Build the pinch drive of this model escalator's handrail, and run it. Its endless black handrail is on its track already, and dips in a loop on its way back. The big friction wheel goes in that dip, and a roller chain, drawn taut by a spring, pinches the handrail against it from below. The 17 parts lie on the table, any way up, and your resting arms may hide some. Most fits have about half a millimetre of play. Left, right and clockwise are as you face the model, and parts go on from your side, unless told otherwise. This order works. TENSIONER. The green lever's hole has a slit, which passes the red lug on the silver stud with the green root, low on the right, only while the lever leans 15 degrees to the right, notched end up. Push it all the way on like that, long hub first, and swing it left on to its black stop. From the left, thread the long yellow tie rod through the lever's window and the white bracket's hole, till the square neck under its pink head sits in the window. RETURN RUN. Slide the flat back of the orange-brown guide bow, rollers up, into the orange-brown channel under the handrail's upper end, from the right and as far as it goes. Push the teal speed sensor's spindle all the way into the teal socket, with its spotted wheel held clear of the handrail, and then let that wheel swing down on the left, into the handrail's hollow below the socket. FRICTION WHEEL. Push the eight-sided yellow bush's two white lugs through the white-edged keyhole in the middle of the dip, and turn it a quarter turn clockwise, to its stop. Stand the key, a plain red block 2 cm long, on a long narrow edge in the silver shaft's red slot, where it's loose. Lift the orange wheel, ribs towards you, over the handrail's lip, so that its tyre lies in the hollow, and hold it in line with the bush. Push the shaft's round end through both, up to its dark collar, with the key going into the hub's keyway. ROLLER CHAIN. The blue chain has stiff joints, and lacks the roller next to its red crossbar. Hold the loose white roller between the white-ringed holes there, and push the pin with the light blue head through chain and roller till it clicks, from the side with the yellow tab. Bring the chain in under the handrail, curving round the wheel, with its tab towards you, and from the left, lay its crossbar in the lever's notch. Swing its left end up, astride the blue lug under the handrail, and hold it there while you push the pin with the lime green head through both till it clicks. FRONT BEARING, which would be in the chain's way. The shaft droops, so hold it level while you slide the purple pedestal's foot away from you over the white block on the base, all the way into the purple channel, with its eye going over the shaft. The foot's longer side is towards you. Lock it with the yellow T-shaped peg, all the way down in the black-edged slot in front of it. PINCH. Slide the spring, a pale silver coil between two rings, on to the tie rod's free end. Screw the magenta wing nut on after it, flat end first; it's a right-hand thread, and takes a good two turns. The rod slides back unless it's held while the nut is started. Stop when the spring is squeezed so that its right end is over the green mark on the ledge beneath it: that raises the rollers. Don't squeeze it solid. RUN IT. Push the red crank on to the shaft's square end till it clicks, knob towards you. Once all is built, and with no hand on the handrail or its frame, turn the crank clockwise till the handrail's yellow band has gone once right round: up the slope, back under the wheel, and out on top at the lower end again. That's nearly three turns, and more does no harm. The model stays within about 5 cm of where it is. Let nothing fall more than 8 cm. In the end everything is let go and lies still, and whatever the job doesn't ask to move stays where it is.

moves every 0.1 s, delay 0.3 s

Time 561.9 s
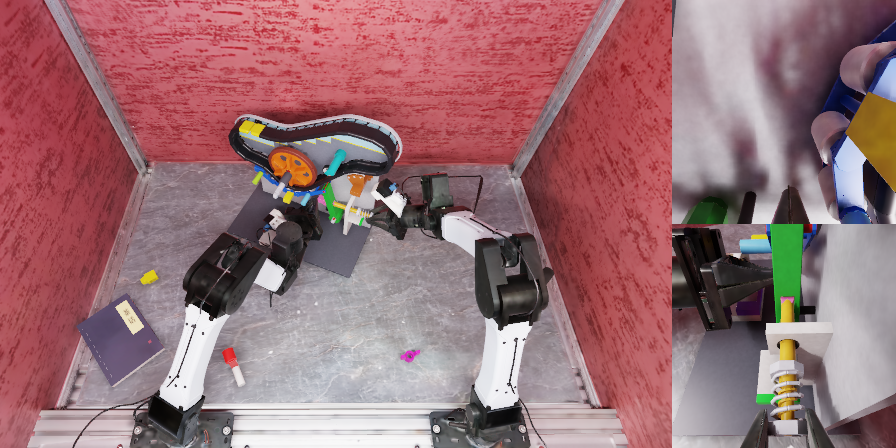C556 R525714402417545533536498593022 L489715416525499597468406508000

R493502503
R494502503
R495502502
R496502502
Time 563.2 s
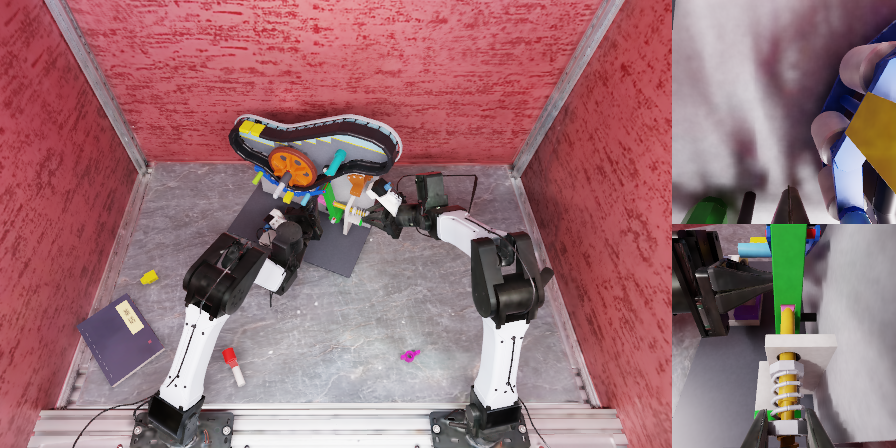C556 R522714403418545534536496593022 L489715416525499597467406508000

R501501500500500501510
hold
R501501498
R501502498
R501502498
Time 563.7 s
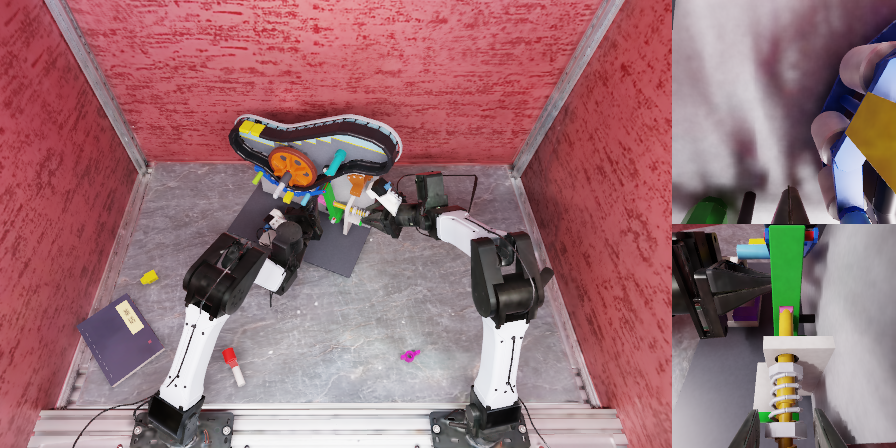C556 R522714403418545534537496593033 L489715416525499597467406508000

R501502498
R501502498
R501502498
R500502498
R500501498
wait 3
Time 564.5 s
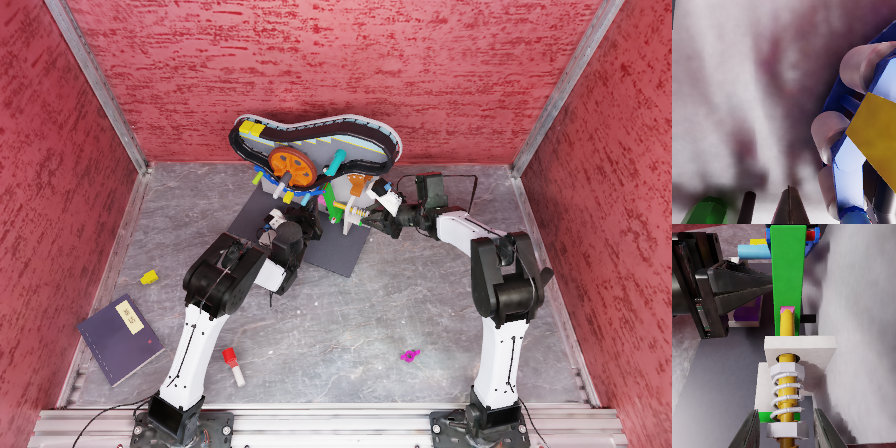C556 R522714403417545534536496593033 L489715416525499597467406508000

hold
R513494495499501499500
R526487491
R525486490
R518483481495503497500
R506483471491504496500
R499491462485506494540
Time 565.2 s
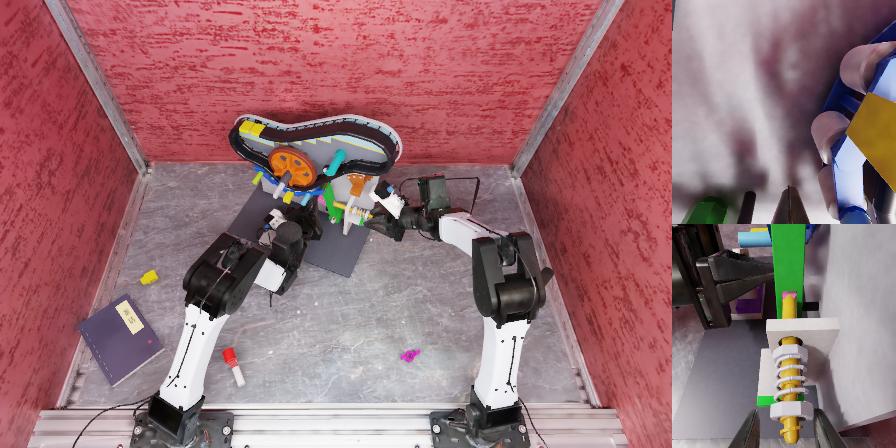C556 R524716401417546533537499593033 L489715416525499597467406508000

R497499461482508492540
R499505461479510490532
R502509460478512488513
R505508458479513487506
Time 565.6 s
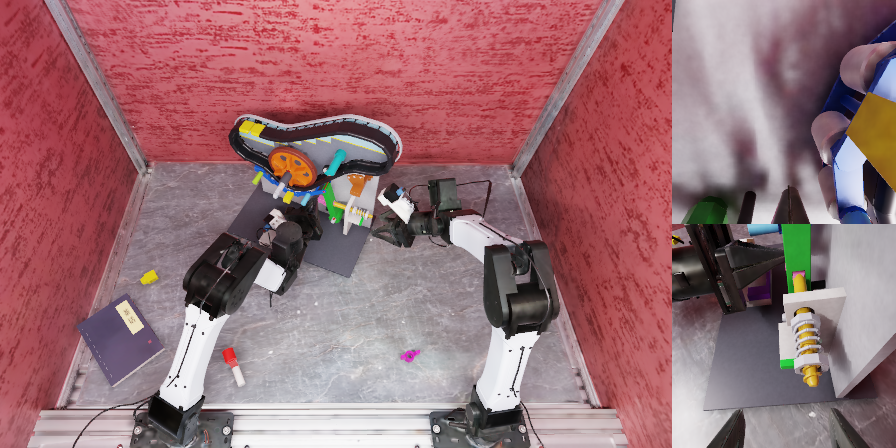C556 R529714394420552531541509591062 L489715416525499597467406508000

R507507456480513486500
R508505454480513485500
R509504454481514484500
R509501467486511487500
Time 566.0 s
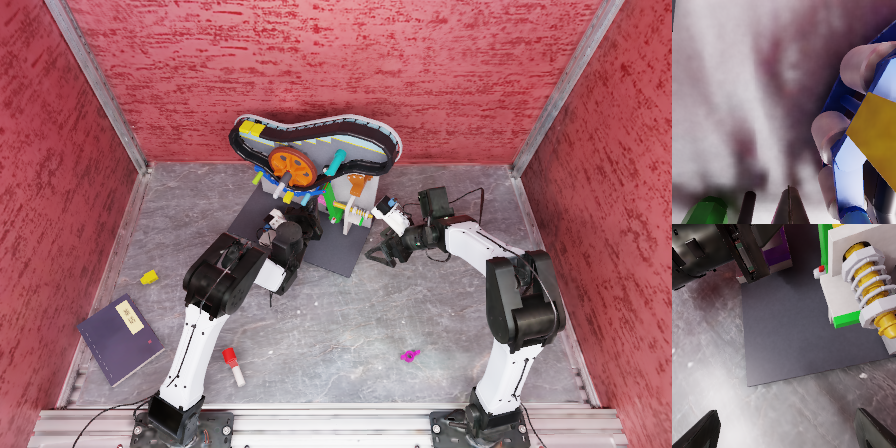C556 R527718381428565525550524583084 L489715416525499597467406508000

R511500466487511487500
R512500463487511486500
R511499466490509487500
R511496463490509486500
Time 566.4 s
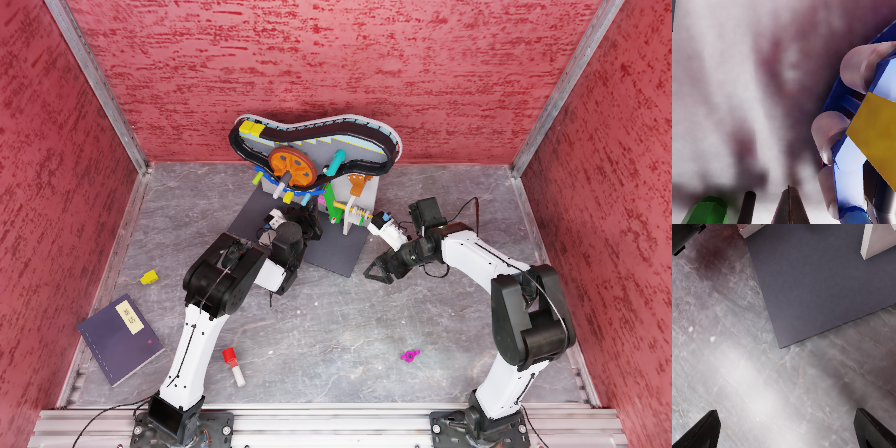C556 R528720369439577518561531573084 L489715416525499597468406508000

R514495461490510485500
R514496465491509486500
R516495461491509484500
R519494459491510483500
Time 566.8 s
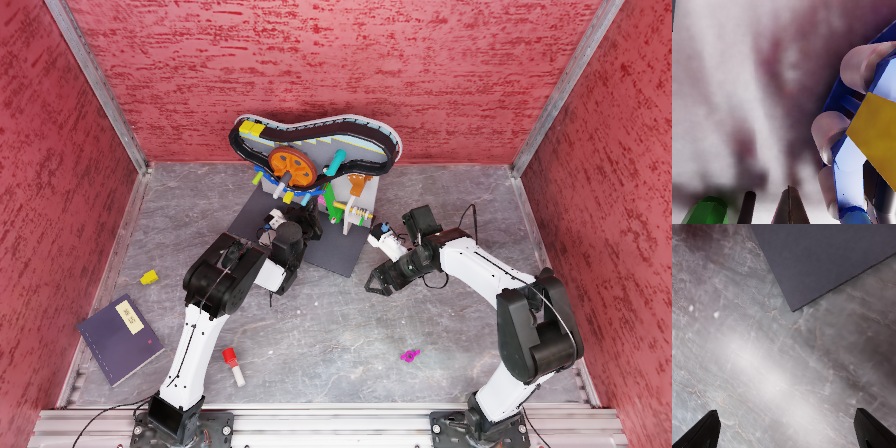C556 R529721361447584514568533565084 L489715416525499597468406508000

R519494461492509484500
R522492459493510483500
R525492459494511481500
R525493460495510482500
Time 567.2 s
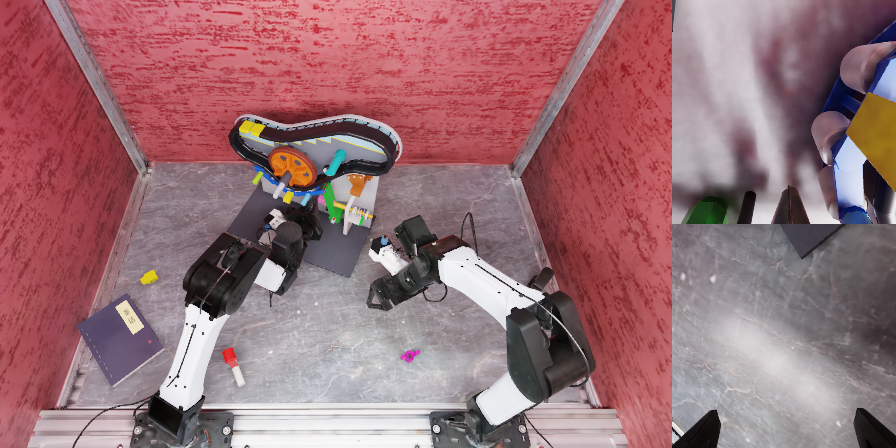C556 R531720348460591508577529556084 L489715416525499597468406508000

R529492460495510480500
R532492461496511480500
R532492464497510481500
R532495468499509482500
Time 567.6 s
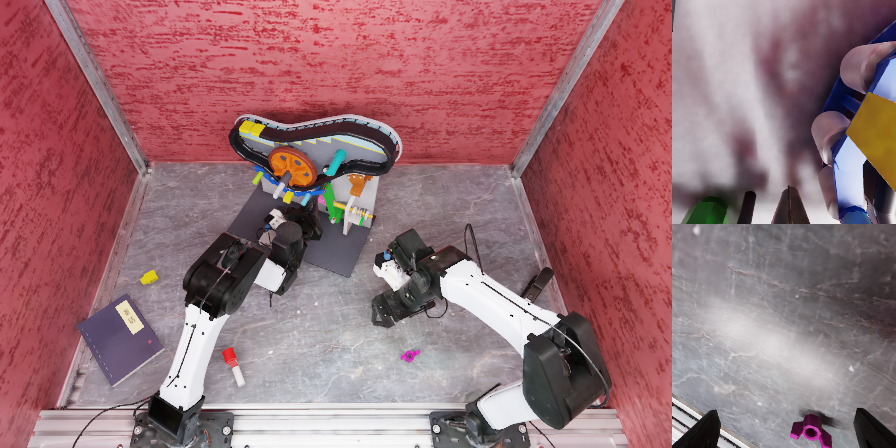C556 R534718337472596505585522549084 L489715416525499597468406508000

R531498474500508483500
R528500478500506485500
R524499485501505488500
R518501491502503491500
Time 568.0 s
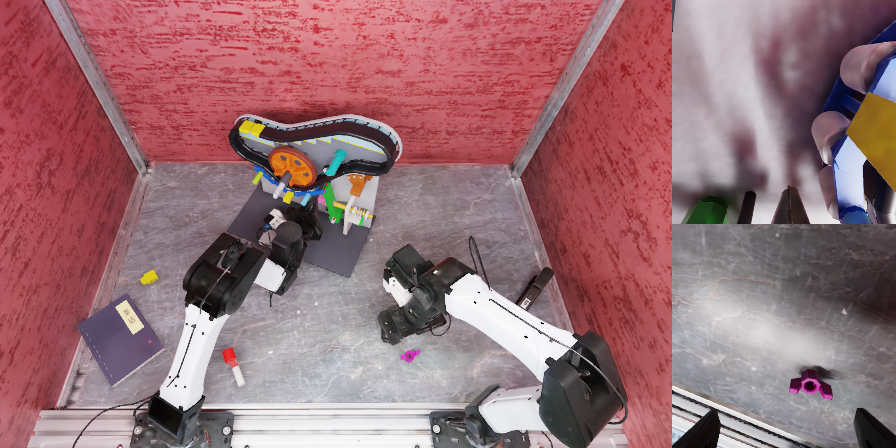C556 R539717327486599503590512541084 L489715416525499597468406508000

R514503495502502493500
R512505497502500494500
R510505499503500495500
R508505501503499496500
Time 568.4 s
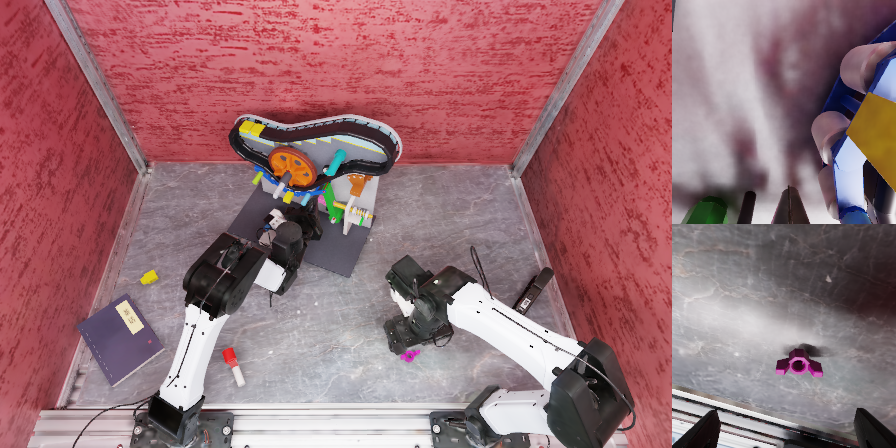C556 R543719323494600502593505537084 L489715416525499597468406508000

R507506501503499496500
R507504502503499496500
R507502502503499496500
R507500502503499496500
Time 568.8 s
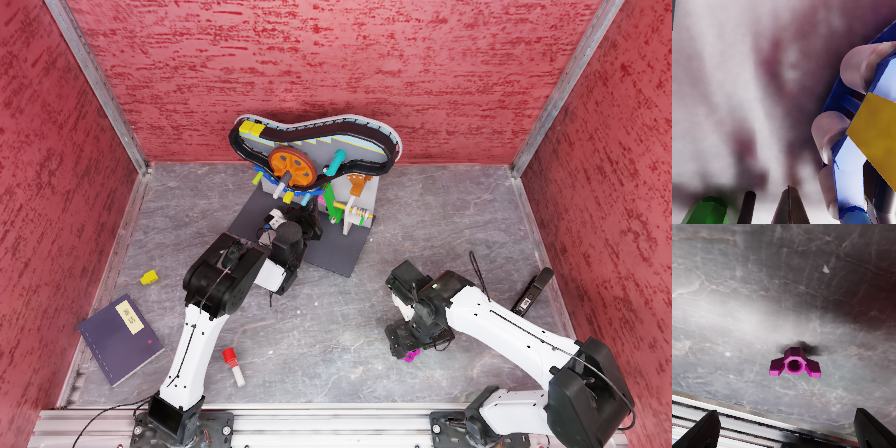C556 R544721322495600502593504536084 L489715416525499597468406508000

R507499501502499496500
R508499500502499496500
R508498500502499495500
R507498500502499496500
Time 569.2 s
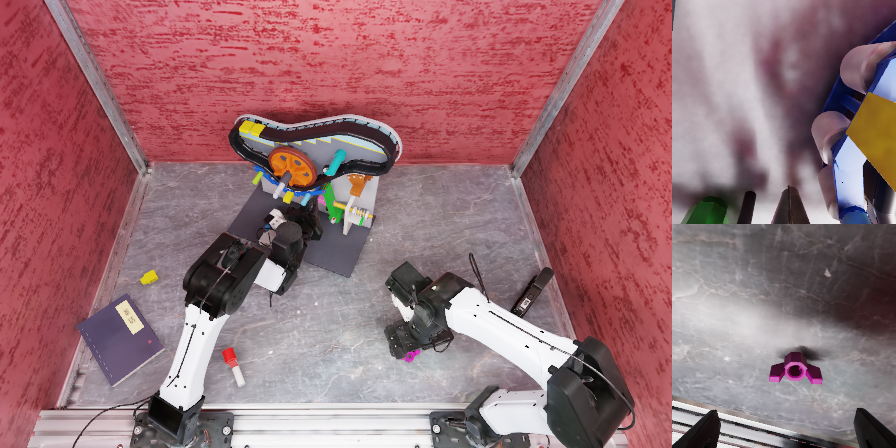C556 R544723323494600503593504536084 L489715416525499597468406508000

R505498499501499497500
R504498498
R502498498
R501498499
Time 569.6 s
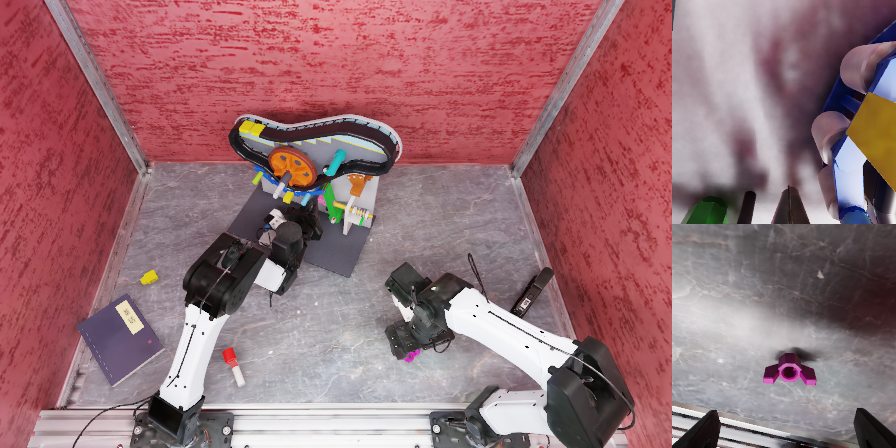C556 R545723323497600504593501537084 L489715416525499597468406508000

hold
hold
hold
hold
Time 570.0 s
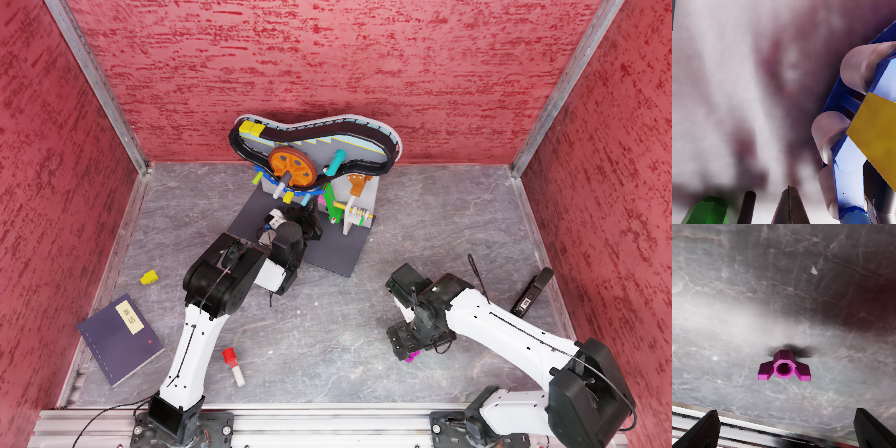C556 R546723323499600504593499537084 L489715416525499597468406508000

R499502500
R499505500500501501500
R499508500
R498511500
R497514501501502501500
R496517501501503501500
R495519501501503501500
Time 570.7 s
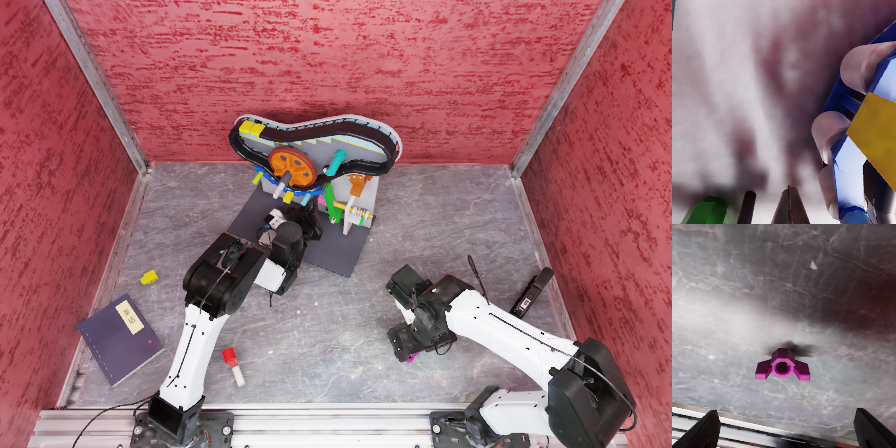C556 R547724322499600504593499537084 L489715416525499597468406508000

R495520502500503501500
R495515503500503501500
R495514504
R495513504
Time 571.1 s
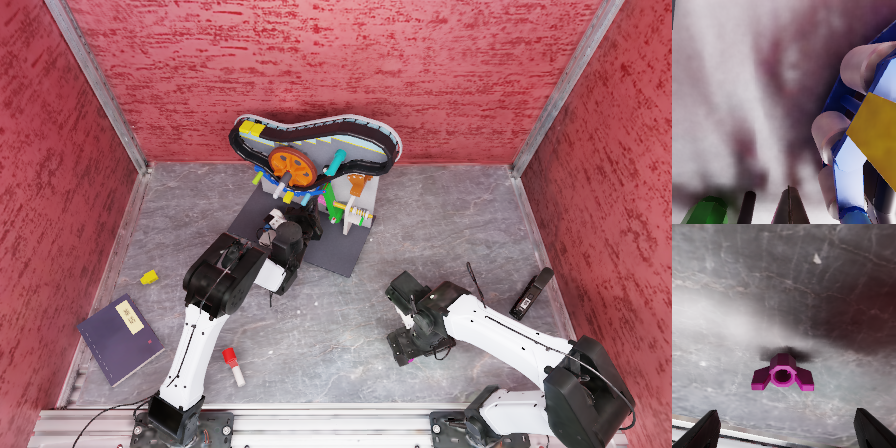C556 R547728321499600504593499536084 L489715416525499597468406508000

R497515502
R497512502
R496511502
R496510502
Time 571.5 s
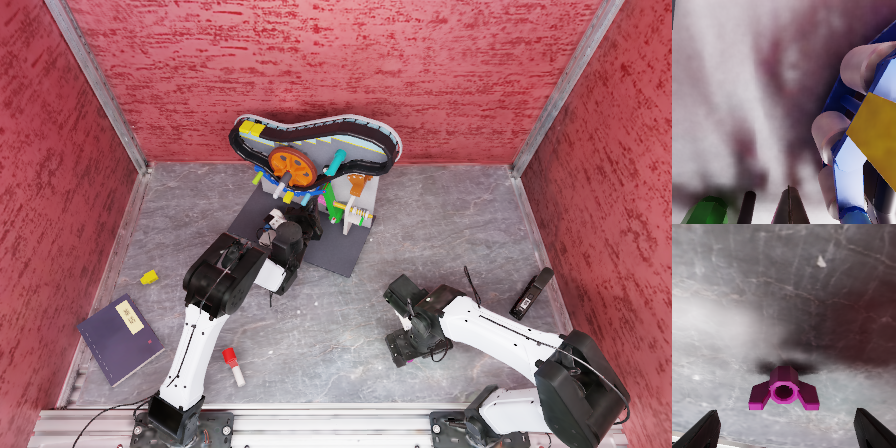C556 R547731321500600504594499535084 L489715416525499597468406508000

R497512501
R497513501
R497510501
R497507501
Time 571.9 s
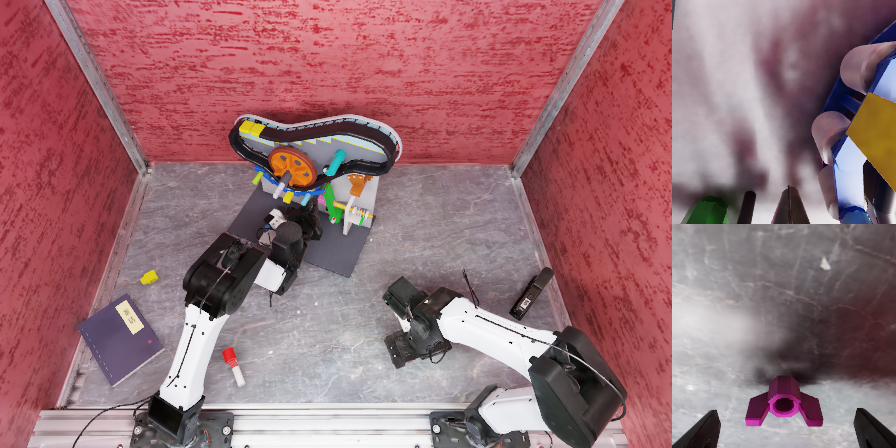C556 R547734321499600504594499534084 L489715416525499597468406508000

R497505501
R497504501
R497504500
R498504500
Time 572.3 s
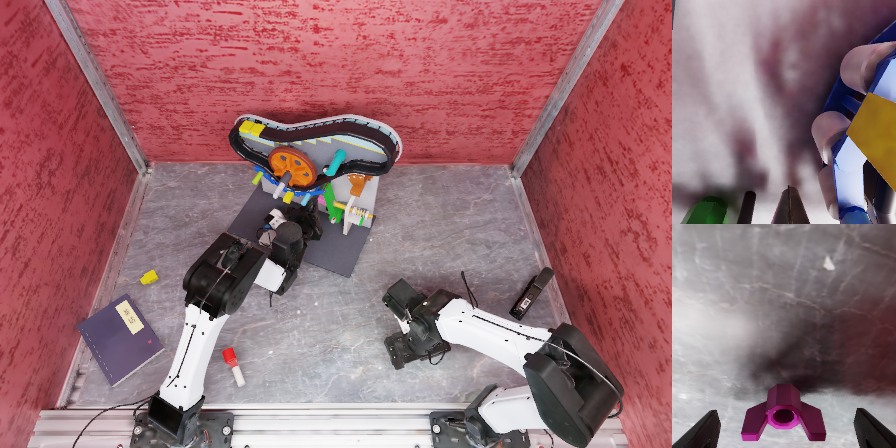C556 R547736321499600504594499534084 L489715416525499597468406508000

R498502499
R499501499
hold
hold
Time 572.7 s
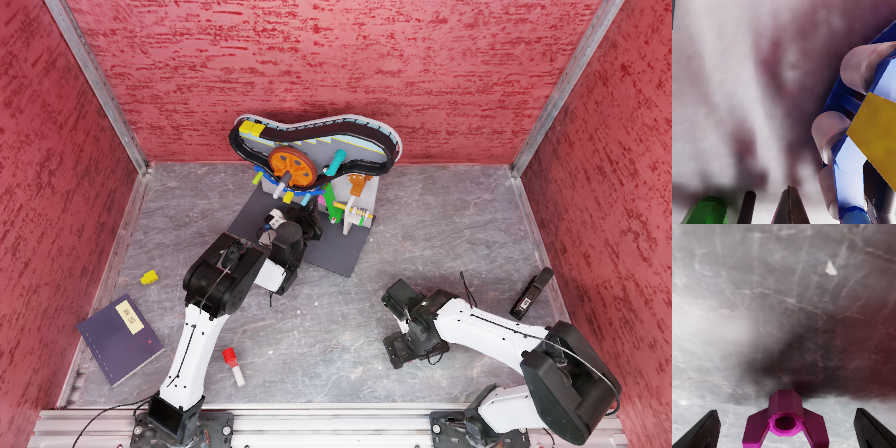C556 R546737322499600504594499534084 L489715416525499597468406508000

R500500500500500500460
R500500500500500500460
R500500500500500500460
R500500500500500500460
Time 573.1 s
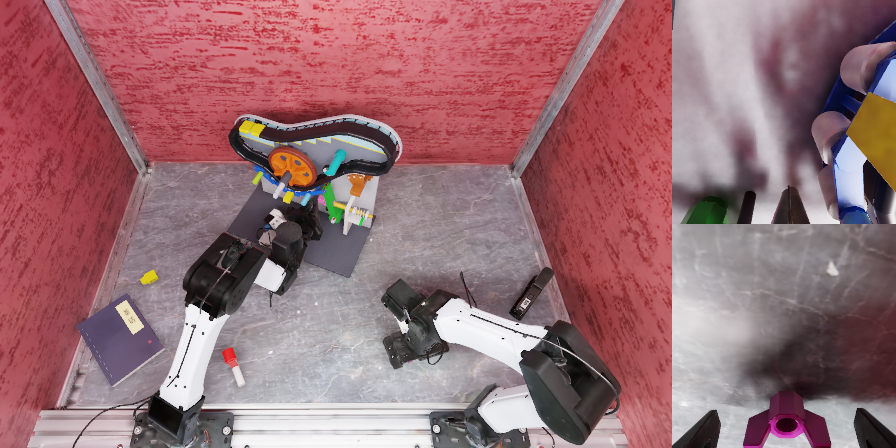C556 R546737322499600504594499533075 L489715416525499597468406508000

R500500500500500500460
R500500500500500500460
R500500500500500500460
hold
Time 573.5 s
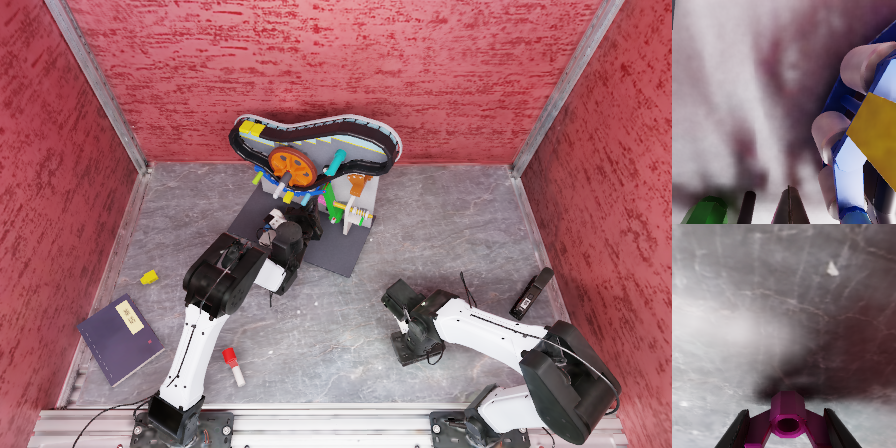C556 R546737322499600504594499533045 L489715416525499597468406508000

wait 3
R500485501
R499470503
R496450506501500502490
R493436509502499505490
R487449515504497510490
R482468519503494514490
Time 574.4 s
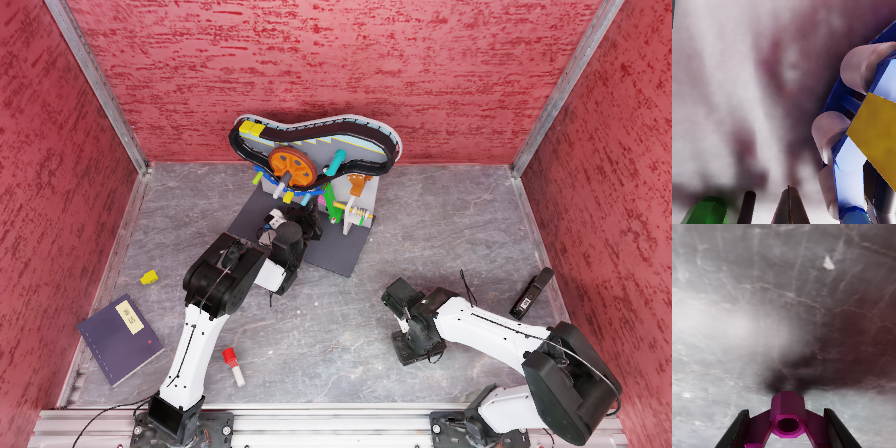C556 R546734322499600504594499533045 L489715416525499597468406508000

R486486515502494511490
R479489523505492514490
R472487533509491518490
R473487533509492517490
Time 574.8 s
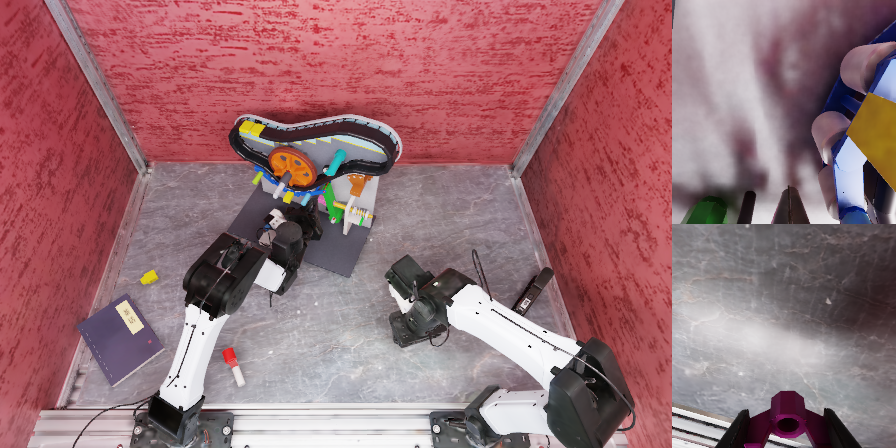C556 R541720327490599509594507534045 L489715416525499597468406508000

R471486539512491518490
R469486543514490519490
R473486539513492517490
R473484544516491517490
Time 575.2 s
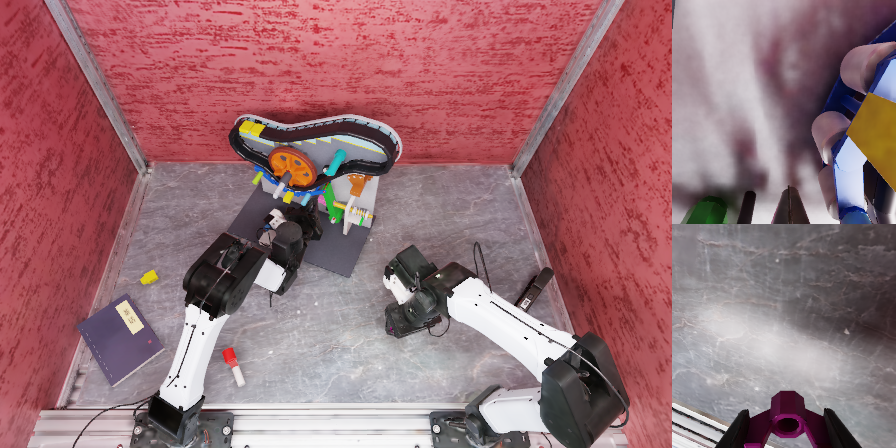C556 R537719332477597509590518540045 L489715416525499597468406508000

R472482548518489519490
R476483543517491516490
R477481546519490517490
R476479549521488518490
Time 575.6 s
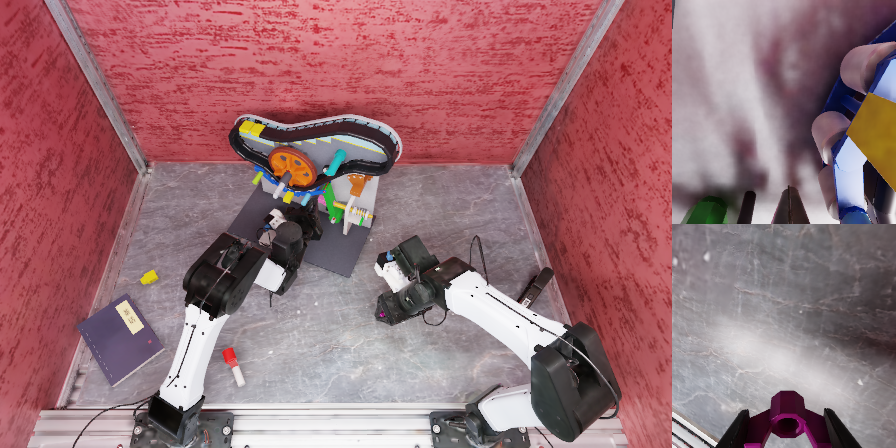C556 R531719341463592515584527546045 L489715416525499597468406508000

R481481541518490515490
R482480544521490514490
R482477547524488515490
R484476552527487516490
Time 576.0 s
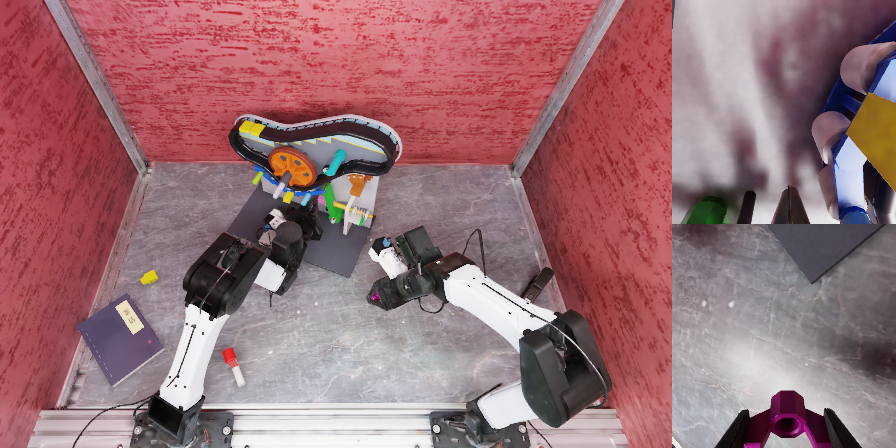C556 R527719351450584522577532555045 L489715416525499597468406508000

R487477554529487516490
R489474552531486516490
R490472549532486515490
R494473545533486513490
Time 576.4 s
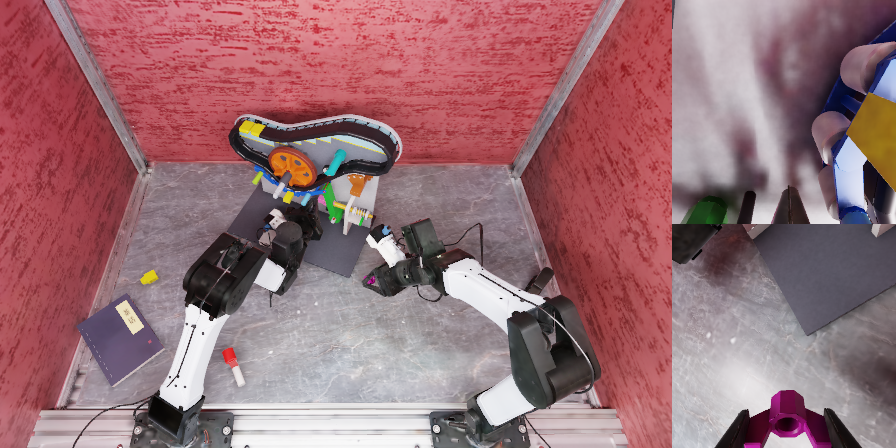C556 R524718362439574529569531565045 L489715416525499597468406508000

R496474541533486512490
R500474537534486511490
R503476534534486509490
R505477530534487508490
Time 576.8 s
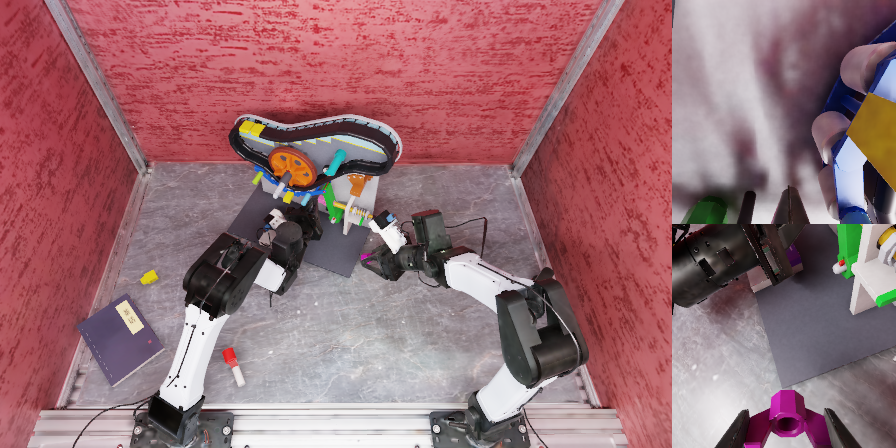C556 R523715374428558538559523578045 L489715416525499597468406508000

R506477528535487507490
R508477524535487505490
R510478522535488504490
R512479518536488503490
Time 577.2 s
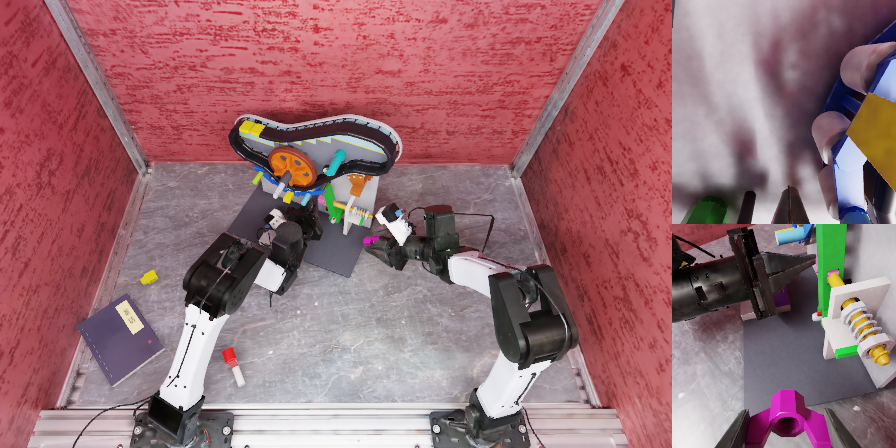C556 R525713383420541543550507587045 L489715416525499597468406508000

R513481516536489502490
R514483513536489501490
R515485510536489500490
R515487508536490499490
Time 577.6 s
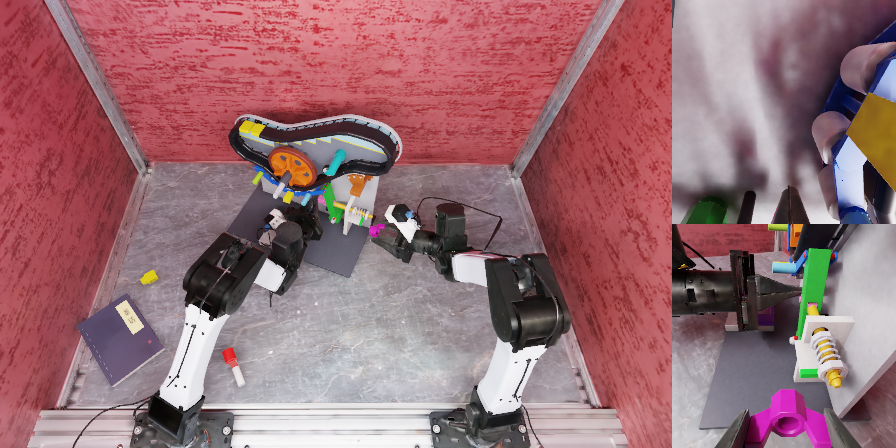C556 R529711389415528544543488590045 L489715416525499597468406508000

R516489507536490498490
R516492505536491497490
R517493505536491496490
R515494504535492496490
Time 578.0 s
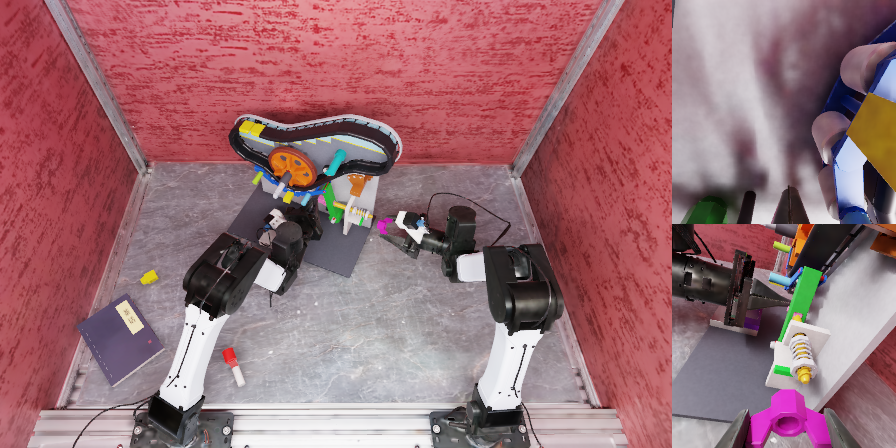C556 R534712392411514543535462586045 L489715416525499597468406508000

R514493504533492496490
R509492504530494496490
R506492505527495496490
R497491506521496497490
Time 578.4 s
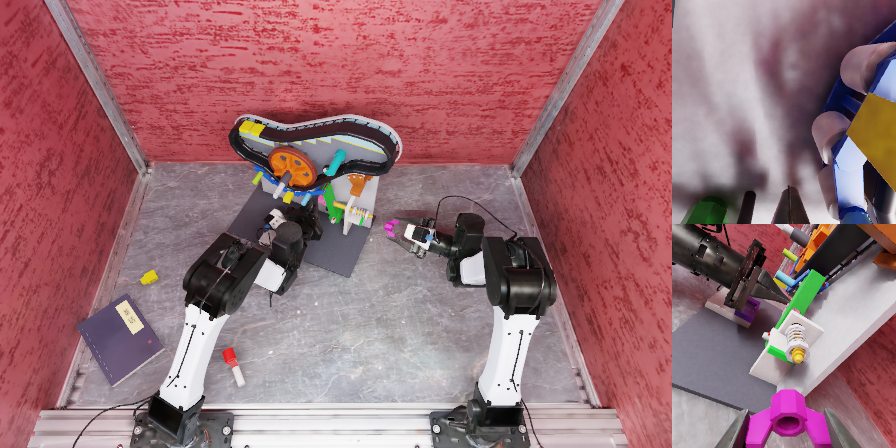C556 R539715393408505539529441576045 L489715416525499597468406508000

R492491508516497498490
R489491508512498498490
R488493508509499499490
R491495507507500499490
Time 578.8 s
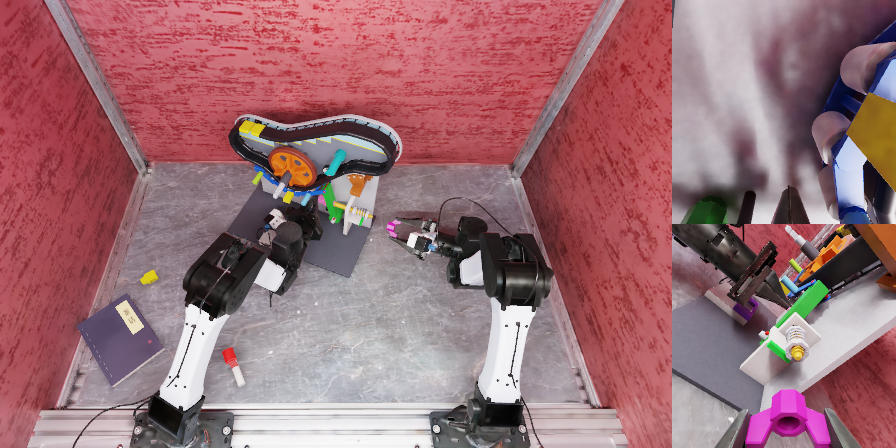C556 R541716393406501535524428565045 L489715416525499597468406508000

R494497507506501499490
R495497509505502499490
R494496510505502499490
R493496511505502500490
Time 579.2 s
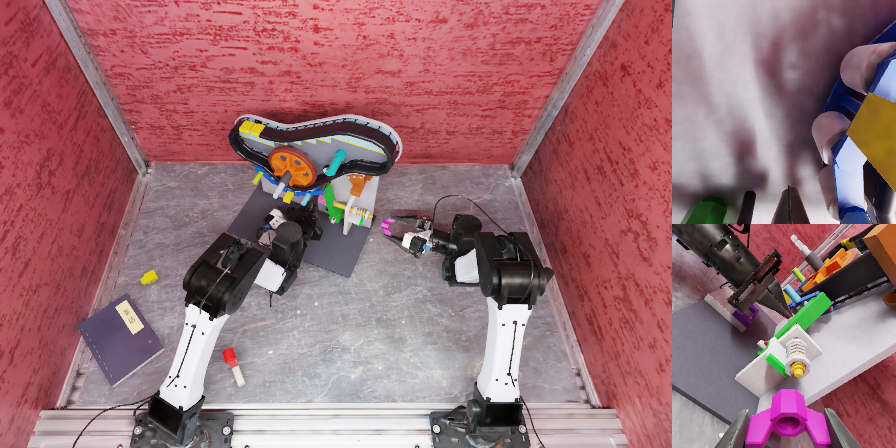C556 R537715394405499532521424562045 L489715416525499597468406508000

R495497510504502500490
R498498510503502500490
R501497508503503500490
R502497508503503500490
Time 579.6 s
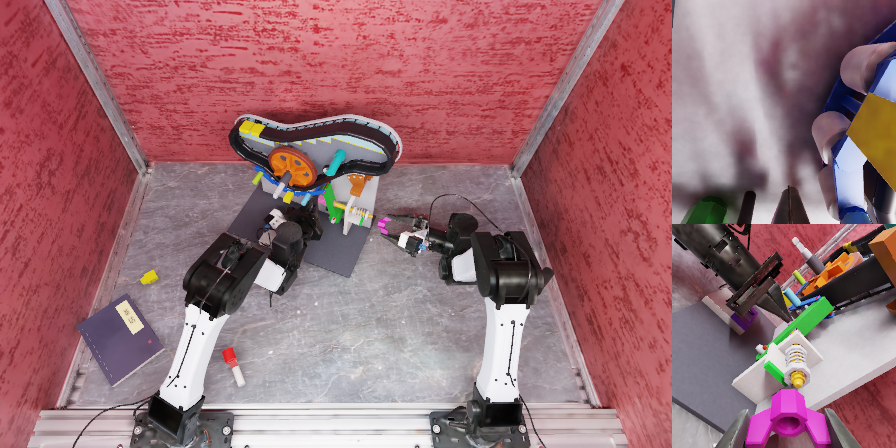C556 R535715394405499531521423560045 L489715416525499597468406508000

R501497508503502500490
R501497507503502500490
R501497506503502500490
R501498504
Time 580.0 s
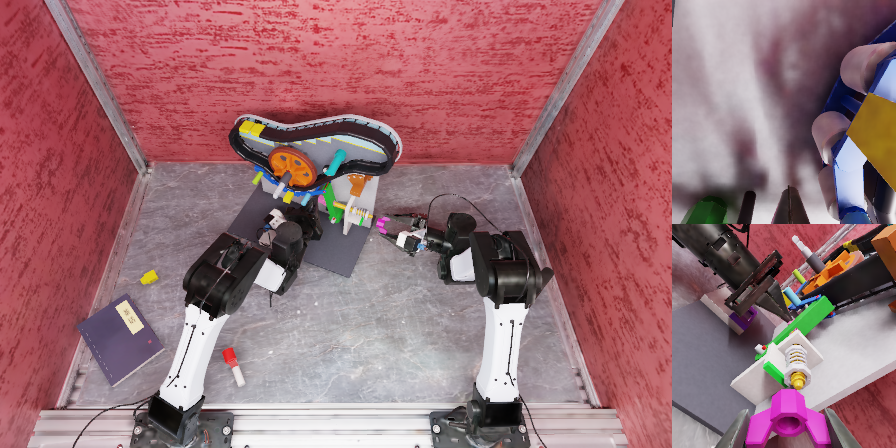C556 R534715395405499532521423560045 L489715416525499597468406508000

R501499502
hold
hold
hold
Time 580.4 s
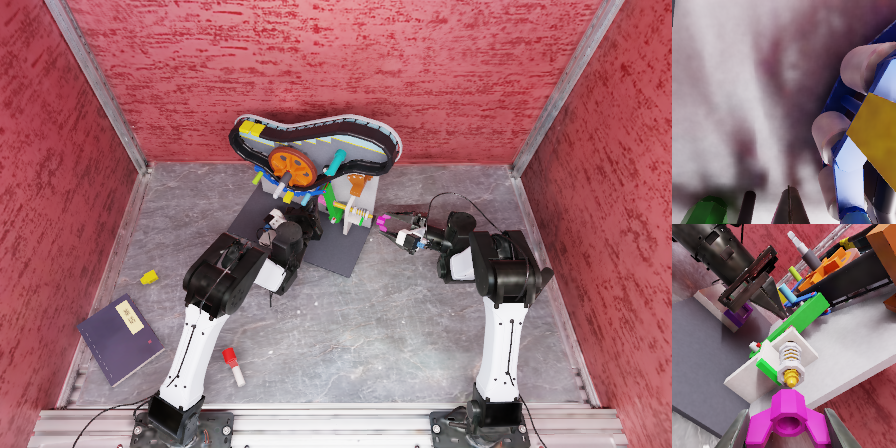C556 R534715396406499533522422559045 L489715416525499597468406508000

hold
hold
hold
R499500501
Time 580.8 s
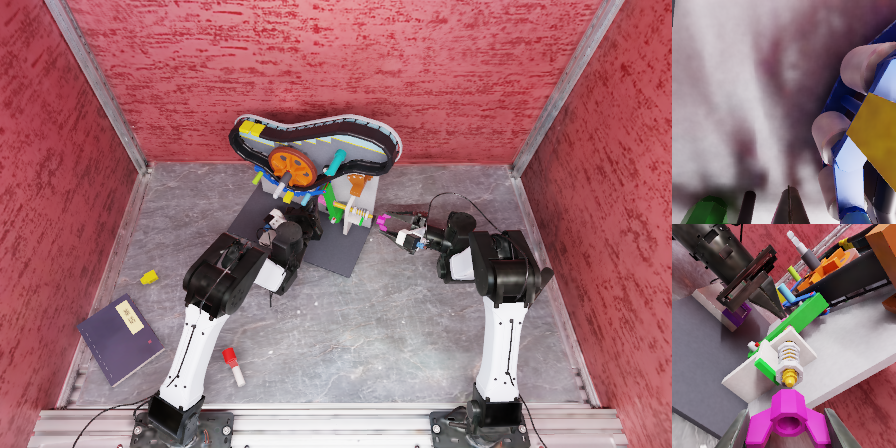C556 R534714396406498533522421558045 L489715416525499597468406508000

R497500502
R496501502
R495501502
R495502501
R495502501
R496502501
